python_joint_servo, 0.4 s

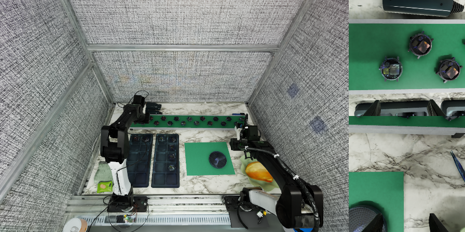R joints 0 67 43 -33 0 1, 297 -304 115, 55 0 -84, 0 -100 0, 52. L joints -4 116 94 -44 -1 -3, 480 269 103, 40 -2 -92, -2 -100 1, 52. Camera -131 69 885, 64 -1 -77, -1 -100 1
right.servo_j([0.002, 1.165, 0.743, -0.573, 0.000, 0.010])
right.gripper.move(0.052)
left.servo_j([-0.073, 2.018, 1.634, -0.773, -0.012, -0.057])
left.gripper.move(0.052)

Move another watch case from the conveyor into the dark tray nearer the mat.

left.servo_j([-0.043, 2.160, 1.745, -0.761, -0.044, -0.115])
